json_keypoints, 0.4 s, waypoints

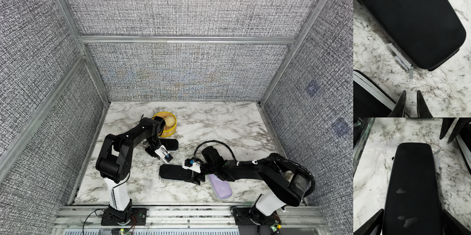R 193 8 40, 6 80 -60, 100 -7 0, 78. L 277 155 55, -18 -17 -97, -70 71 1, 14. Camera -121 68 877, 64 -1 -77, 0 -100 0
{"right": {"points": [186.7, -87.6, 111.5, 144.3, 11.8, 39.7, 242.5, 4.7, 39.4]}, "left": {"points": [299.1, 175.8, 171.2, 265.1, 167.6, 55.1, 289.2, 143.1, 54.9]}}

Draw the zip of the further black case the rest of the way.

{"right": {"points": [186.6, -86.6, 146.0, 153.4, 11.5, 73.2, 233.8, 5.5, 73.0]}, "left": {"points": [294.5, 233.6, 208.4, 240.7, 212.7, 96.7, 302.1, 169.9, 100.3]}}
